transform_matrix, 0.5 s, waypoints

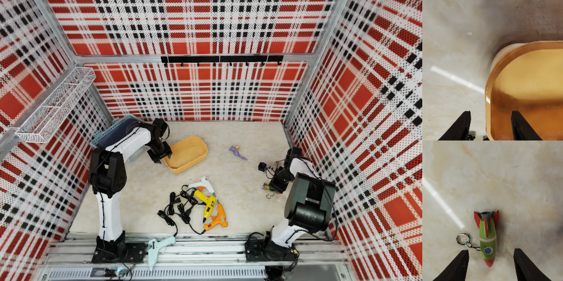R 276 -375 54, 14 15 -98, 83 -56 3, 52. L 412 174 82, 5 -9 -99, 55 -83 11, 44. Camera -126 -69 881, 64 0 -77, -1 -100 0
right matrix: 0.541 0.829 0.138 0.276 0.817 -0.558 0.149 -0.375 0.201 0.032 -0.979 0.054; gripper: 0.052
left matrix: 0.831 0.553 0.055 0.412 0.556 -0.826 -0.091 0.174 -0.005 0.106 -0.994 0.082; gripper: 0.044

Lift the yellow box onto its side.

right matrix: 0.544 0.830 0.124 0.277 0.813 -0.558 0.166 -0.373 0.206 0.011 -0.978 0.027; gripper: 0.053
left matrix: 0.834 0.548 0.057 0.411 0.551 -0.829 -0.095 0.171 -0.004 0.110 -0.994 0.056
